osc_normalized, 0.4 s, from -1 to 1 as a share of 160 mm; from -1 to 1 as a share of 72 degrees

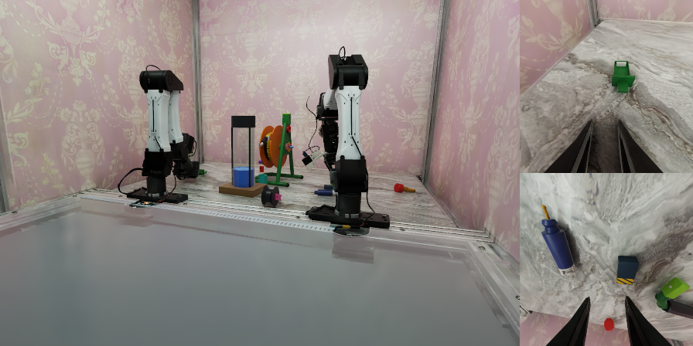R 304 -242 57, -4 -20 -98, 96 26 -9, 44. L 315 379 15, 80 31 -52, 33 -94 -4, 33. Camera -796 -343 273, 92 33 -19, 34 -94 0

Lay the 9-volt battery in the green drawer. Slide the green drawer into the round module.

[0.001, 0.001, -0.002, 0.000, 0.000, 0.000, 0.05, 0.004, 0.002, 0.005, 0.000, 0.001, -0.002, 0.28]
